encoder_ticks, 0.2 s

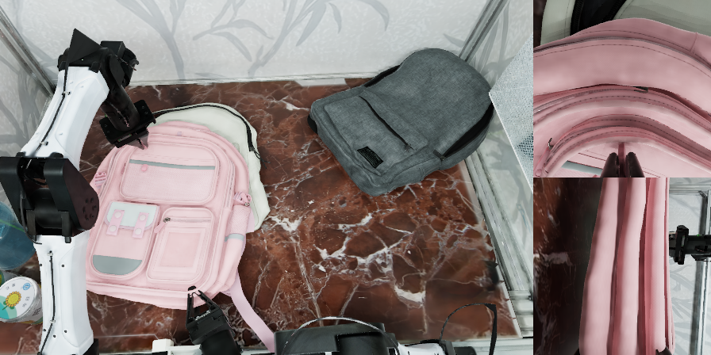R joints 91 128 46 66 63 -76, 140 115 63, 88 45 -13, 11 7 99, 40. L joints -5 144 141 -86 4 -34, 478 252 100, 1 -6 -100, 48 -87 6, 5. Camera -7 -26 789, 48 0 -87, -4 -100 -2
3087,3507,2576,2795,2764,1184,40,1989,3681,3655,1066,2090,1659,5

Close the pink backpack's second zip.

3087,3507,2576,2795,2764,1184,1,1988,3693,3672,1049,2080,1665,0
